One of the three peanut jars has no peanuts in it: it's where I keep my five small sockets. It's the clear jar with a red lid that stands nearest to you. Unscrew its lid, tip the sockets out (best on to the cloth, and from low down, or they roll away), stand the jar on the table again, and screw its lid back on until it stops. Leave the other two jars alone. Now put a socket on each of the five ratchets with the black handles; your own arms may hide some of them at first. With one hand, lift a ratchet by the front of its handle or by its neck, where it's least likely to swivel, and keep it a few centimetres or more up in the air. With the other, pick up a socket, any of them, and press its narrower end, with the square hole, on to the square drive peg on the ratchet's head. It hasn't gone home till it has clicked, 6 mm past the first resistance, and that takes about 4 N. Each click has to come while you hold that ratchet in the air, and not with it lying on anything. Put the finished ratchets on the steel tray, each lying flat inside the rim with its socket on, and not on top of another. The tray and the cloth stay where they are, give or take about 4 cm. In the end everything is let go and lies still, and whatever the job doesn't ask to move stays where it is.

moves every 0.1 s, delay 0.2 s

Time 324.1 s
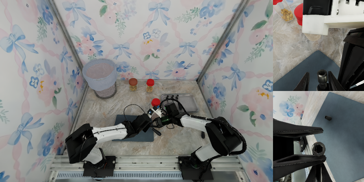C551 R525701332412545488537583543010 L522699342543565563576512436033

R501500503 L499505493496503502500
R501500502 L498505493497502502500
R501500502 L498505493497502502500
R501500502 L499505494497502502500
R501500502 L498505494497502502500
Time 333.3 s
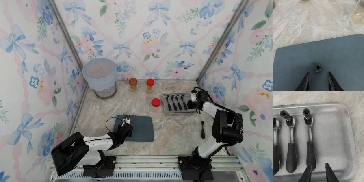C551 R617711381503583555600500494025 L488715340520561577597499475030

R525502433501513500500
R523505436501511500500
R520506440501509500506
R518506444501507500506
R510504458501504501500
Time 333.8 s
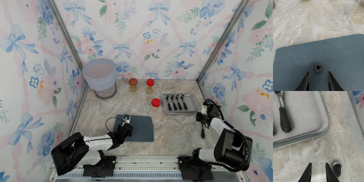C551 R629712353515583553596500474026 L488715340520561577597499475030

R504504470
R497502485
R494501492500497501500
R494500496
R495499496
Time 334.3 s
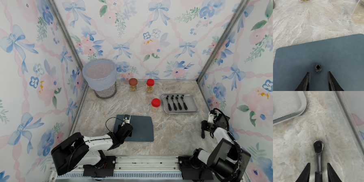C551 R634714340520583552594499466030 L488715340520561577597499475030

R496500496
R495500496
R495500497
R497500498
hold
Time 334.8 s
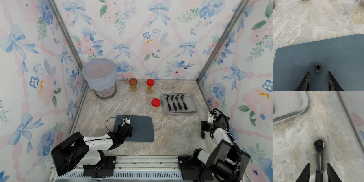C551 R634714339519583553594499467030 L488715340520561577597499475030

hold
hold
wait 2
R502503501 L501503501
R503506503 L501506503
R505512506 L502510506500499500500
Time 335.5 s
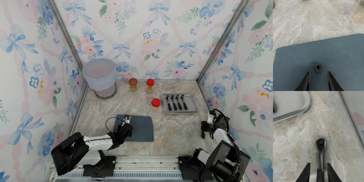C551 R633714339518583553595500468030 L488715340520561576597499475030

R507514509 L503509509
R508512510 L504505510502499497500
R508508510503501499500 L505501511503499496500
R507506509503501498500 L506499511504500495500
R505507507503501498500 L506500510503500496500
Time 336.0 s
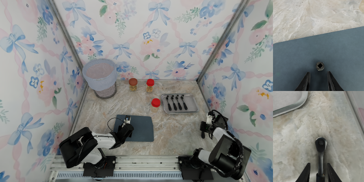C551 R633719340516584551595501468030 L487722341517565574597502476030

R504506506 L505499509503500496500
R504506506 L505499509503500496500
R504505506 L505499509503500496500
R504504505 L504499508503500497500
R503502504 L503499505502500498500
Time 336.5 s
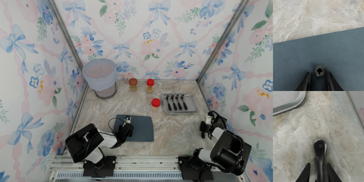C551 R634722341517584552595501468030 L488724342518564575597501476030

R503501504 L502499503
R502500503 L501499503
R502501503 L500499502
R502501502 L500499502
R501501502 L500499502
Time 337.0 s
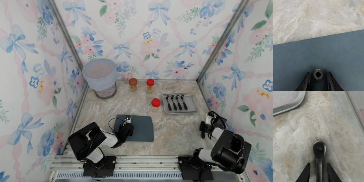C551 R635722341518583553595500468030 L489724344519562576597500476030

L500499502
hold
hold
hold
hold
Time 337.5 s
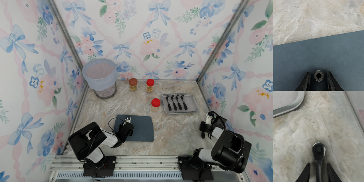C551 R635723342518582554595500467030 L489724344519562576597500476030

R501501499499500500469 L501499500501500499470
R501501499499500500469 L501499500501500499470
R500500500500500500488 L500499500500500500485
R500500500500500500491 L501499500500500500485
R500500500500500500491 L501499500500500500485
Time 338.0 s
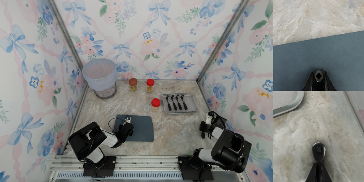C551 R635723342518583553594500467010 L489724344519562576597500476015

R500500500500500500491
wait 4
L500497500
L500495500
L500490501497500501490
L501486501495500501490
L502486502487500502490
L499492500479499505490
L496501496471499508490
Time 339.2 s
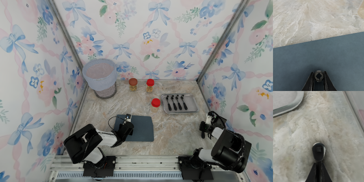C551 R635723342518583553594500467010 L489720345519564575597500475015

L494508489465500510490
L491513484462501511490
L489516480459501512490
L489515478458501512490
L490511477459501511490
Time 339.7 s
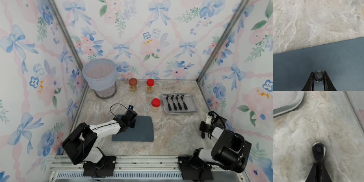C551 R635723342518583553594500467010 L491715349514583554597499476015

L490509477461501510490
L489508476464501510490
L489509476469501508490
L490510478475501507490
L491511480482501505490
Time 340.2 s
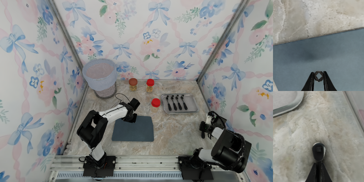C551 R635723342518583553594500467010 L491716348504599515597499477015

L492512484488501503490
L494512488492500502490
L495512492494500502490
L495514492495500502490
L495514493495500502490
